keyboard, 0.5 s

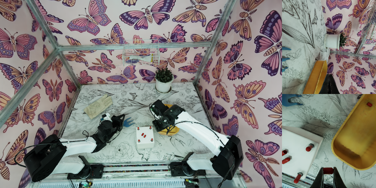R 99 710 346, -12 96 24, 89 0 46, 17. L -131 722 428, 44 22 87, 10 -97 20, 0. Camera 874, -1 76 65, 100 2 0

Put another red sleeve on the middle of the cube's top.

R> a31 f5 s16 i2 q14 j1 x3
